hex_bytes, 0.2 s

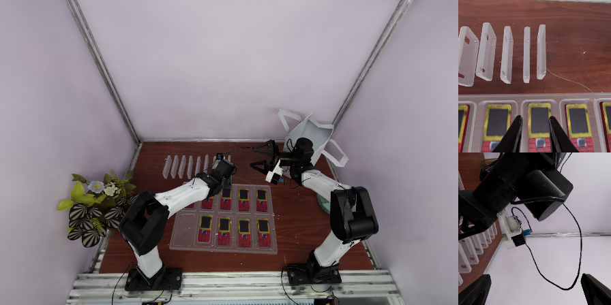R 120 612 496, -100 1 2, -1 -100 2, 94. L -8 771 504, 12 74 66, 99 -10 -7, 28. Camera 903, 2 76 65, 100 -3 0

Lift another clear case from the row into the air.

80080080080080080000D8D08598DA82A818822B5C
